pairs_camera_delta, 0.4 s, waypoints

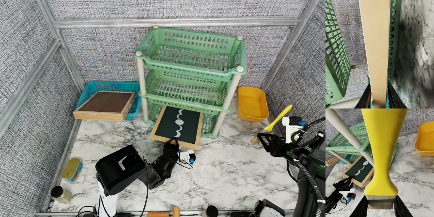R 386 107 705, -38 -36 85, 88 14 45, 37. L 56 160 915, 26 -57 78, -6 80 60, 23. Camera 893, -1 -64 -77

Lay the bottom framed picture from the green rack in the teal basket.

R: position x=+0 y=+0 z=+0 rotation rx=-0.1 ry=+0.0 rz=+0.1 grip=-37 | L: position x=-3 y=+2 z=-10 rotation rx=+2.5 ry=+0.7 rz=-0.5 grip=-23
